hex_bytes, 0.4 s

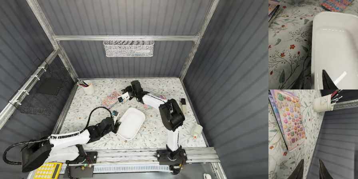R -93 718 566, -72 48 50, -30 -87 40, 28. L -122 807 341, 44 64 63, 86 -10 -50, 29. Camera 876, 0 77 64, 100 0 0

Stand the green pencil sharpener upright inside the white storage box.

62C7AB6AB8356D692EA9B8A58047317FF809800AC7
